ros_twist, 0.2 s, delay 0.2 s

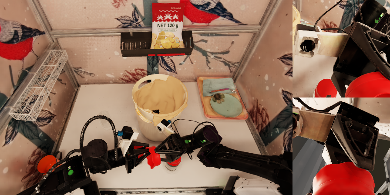R 90 24 316, -34 92 17, 3 19 -98, 64. L 110 55 312, 33 -92 -19, -88 -37 29, 21. Camera -125 50 876, 64 1 -77, -1 -100 -2

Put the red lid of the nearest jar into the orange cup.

right_twist: {linear: {x: 0.004, y: -0.002, z: 0.001}, angular: {x: 0.00, y: -0.01, z: -0.01}}
right_gripper: {position: 0.057}
left_twist: {linear: {x: -0.001, y: -0.002, z: -0.001}, angular: {x: 0.01, y: 0.01, z: 0.00}}
left_gripper: {position: 0.001}
